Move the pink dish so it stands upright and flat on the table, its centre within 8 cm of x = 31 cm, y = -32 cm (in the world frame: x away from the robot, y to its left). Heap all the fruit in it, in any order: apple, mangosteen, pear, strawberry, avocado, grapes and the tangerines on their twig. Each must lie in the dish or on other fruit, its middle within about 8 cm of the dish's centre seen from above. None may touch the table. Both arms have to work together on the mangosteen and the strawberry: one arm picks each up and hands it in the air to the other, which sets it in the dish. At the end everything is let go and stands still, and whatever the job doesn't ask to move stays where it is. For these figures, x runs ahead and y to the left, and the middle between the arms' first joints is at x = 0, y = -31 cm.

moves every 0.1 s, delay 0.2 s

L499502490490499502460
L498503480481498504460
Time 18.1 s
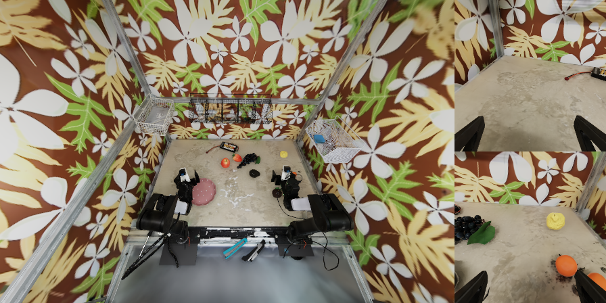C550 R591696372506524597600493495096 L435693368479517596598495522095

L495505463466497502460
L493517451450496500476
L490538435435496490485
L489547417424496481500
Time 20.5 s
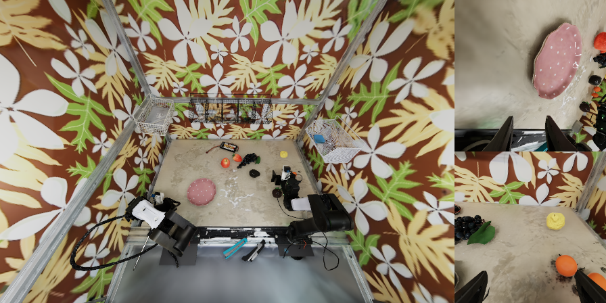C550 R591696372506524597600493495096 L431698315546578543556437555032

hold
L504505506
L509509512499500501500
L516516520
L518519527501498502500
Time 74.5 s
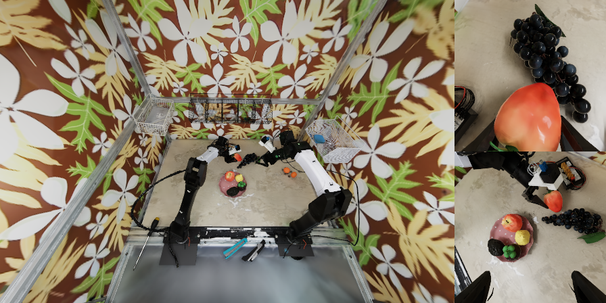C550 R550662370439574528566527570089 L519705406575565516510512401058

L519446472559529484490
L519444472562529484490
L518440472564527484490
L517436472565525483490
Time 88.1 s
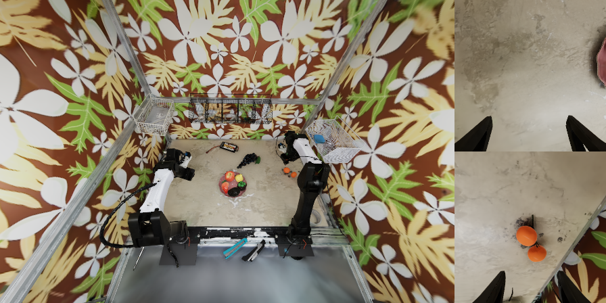C550 R608694385523597502590478537058 L440682359514591540595499469078

R497499500
hold
hold
hold
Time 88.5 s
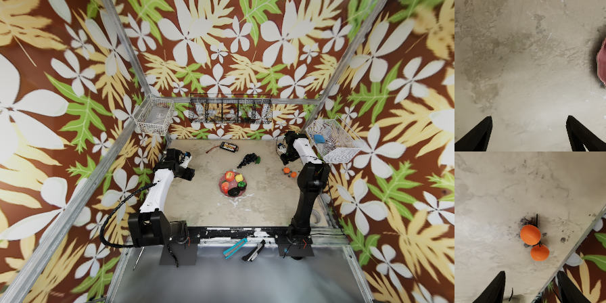C550 R607693385521598502590480539058 L440682359514591540595499469078

hold
hold
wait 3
R501512501500503494512
R502524501500507489512
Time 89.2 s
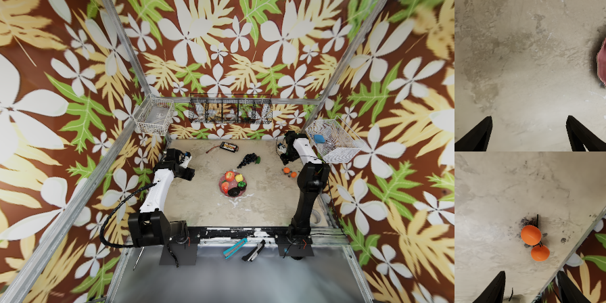C550 R607693385520598502590480539058 L440682359514591540595499469078

R508541500500507489507
R512552500500506491500
R517550502501505493500
R518542507504504495500
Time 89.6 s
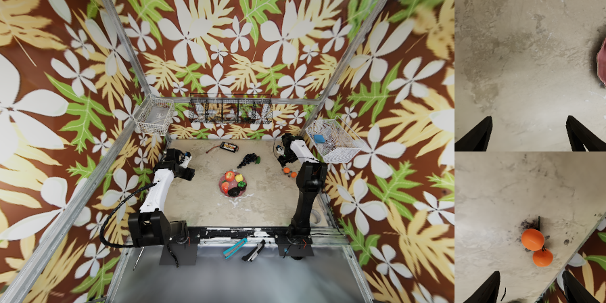C550 R607701384526597499590476537069 L440682359514591540595499469078

R517529509505503495500
R516521507505503496500
R511512505503502496500
R508508502502501497500
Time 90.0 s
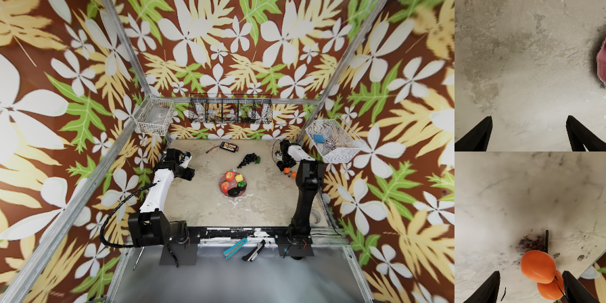C550 R610714384528596498590474535069 L440682359514591540595499469078

R507505499501501497500
R506504498
R506504496499501497500
R506503496499501497500
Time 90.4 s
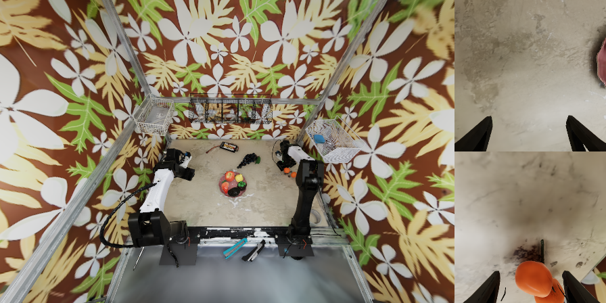C550 R611715386529596501590473534069 L440682359514591540595499469078

R505503496
R504502497
R502500499
hold
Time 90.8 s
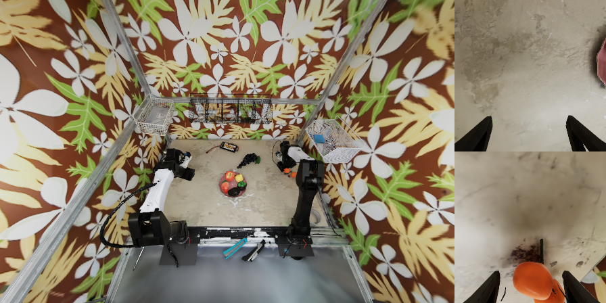C550 R612716385531595500590471534069 L440682359514591540595499469078

hold
hold
hold
R500500500500500500460
R500500500500500501460
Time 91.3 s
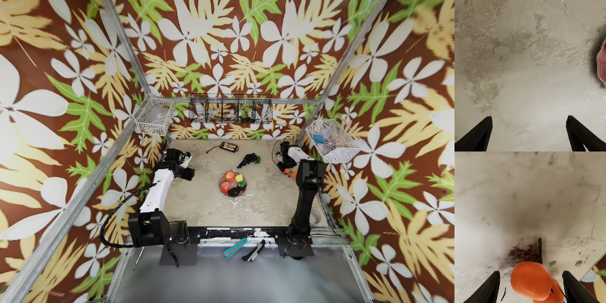C550 R612716385531595500590471534069 L440682359514591540595499469078

R500500500500500500460
R499500500500500500462
R499500500500500501463
R500500500500500500463
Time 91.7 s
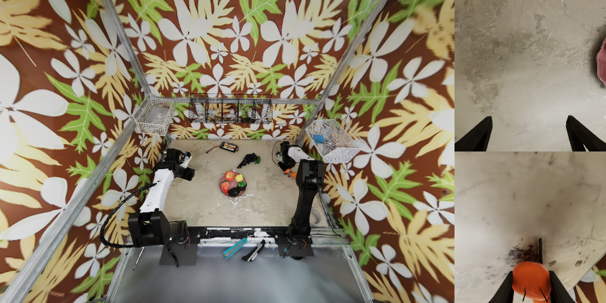C550 R612716385531595500590471533038 L440682359514591540595499469078

R499489500
R498478500
R488458496500498501490
R478439494501495502490
R454438484502484507490
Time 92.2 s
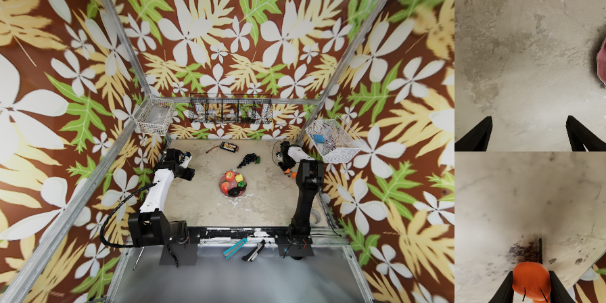C550 R612714384531595498590471534038 L440682359514591540595499469078

R430441474503473512490
R414453466502464517490
R409466462500459518490
R411475464499458519490
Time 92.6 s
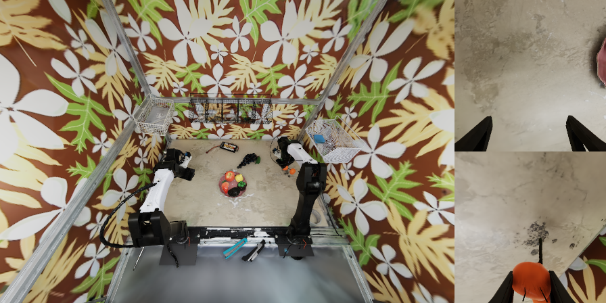C550 R599700381526596505585475547038 L440682359514591540595499469078

R411478464499457519490
R411476465500457520490
R410474463501456520490
R410473462501455520490
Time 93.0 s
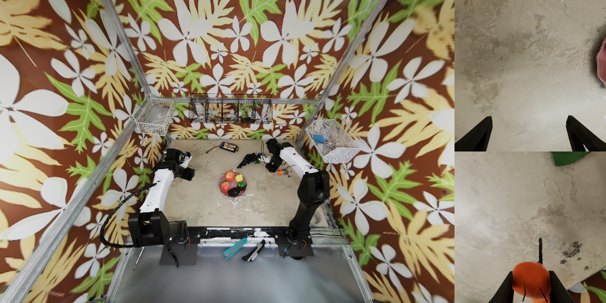C550 R569693370505599511557488581038 L440682359514591540595499469078

R411473461501455520490
R411472461501455521490
R410467462502455522490
R408468464502455523490
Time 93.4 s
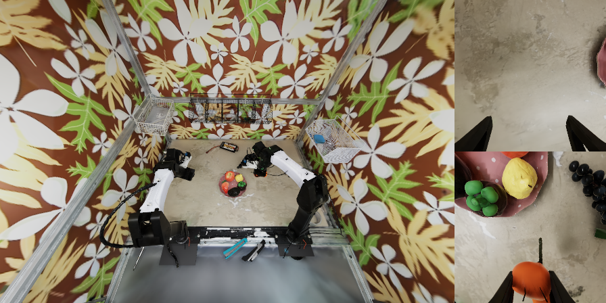C550 R542689359485599508518495598038 L440682359514591540595499469078

R408476463501455523490
R423508468499465517490
R439534473498476513490
R460546484499486509490
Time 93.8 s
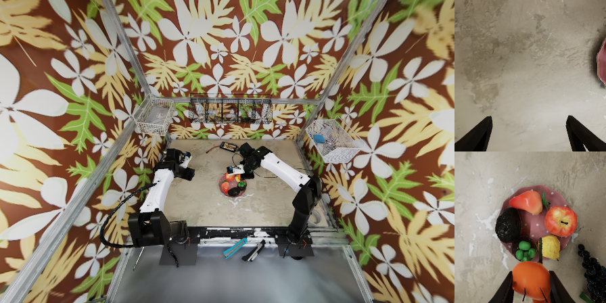C550 R515683349466594499477492597038 L440682359514591540595499469078

R473548493499492508490
R479535500501496508490
R486530499500497505490
R491521496498498503490
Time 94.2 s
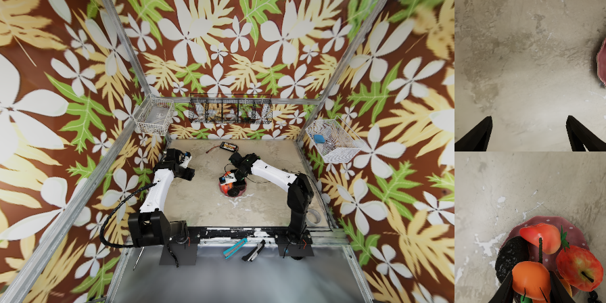C550 R507697346461592497468490594038 L440682359514591540595499469078

R490507498499498504490
R491500496499498504490
R492499495499498503490
R493499494498498503490
